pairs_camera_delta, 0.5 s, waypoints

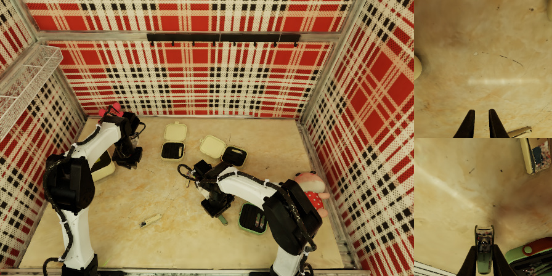R 39 273 854, 2 68 73, 78 -47 42, 17. L -301 115 937, -2 65 76, 100 4 -1, 15. Camera 883, 1 -64 -76

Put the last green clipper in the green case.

R: position x=+125 y=-7 z=+2 rotation rx=+4.7 ry=+35.7 rz=+43.6 grip=-17 | L: position x=+0 y=-1 z=+0 rotation rx=-0.4 ry=+0.1 rz=+0.1 grip=-1
